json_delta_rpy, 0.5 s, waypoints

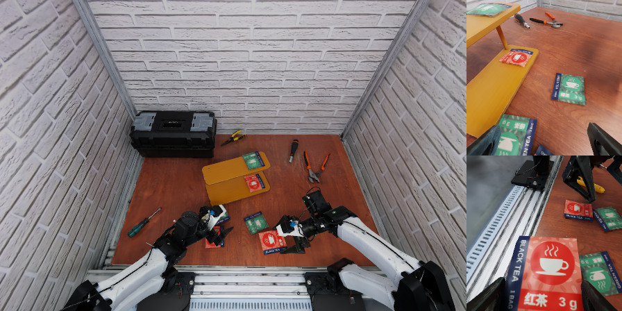R 121 -105 132, -18 80 -58, 98 21 -1, 77. L 204 102 113, 56 -71 -42, -80 -60 -3, 89. Camera -115 62 931, 61 0 -79, 0 -100 0

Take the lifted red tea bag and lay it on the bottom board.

{"right": {"position": {"x": -0.1, "y": 0.0, "z": -0.1}, "grip": 0.80}, "left": {"position": {"x": -96.9, "y": -74.0, "z": 11.2}, "rotation": {"roll": -1.2, "pitch": 1.2, "yaw": -25.0}}}
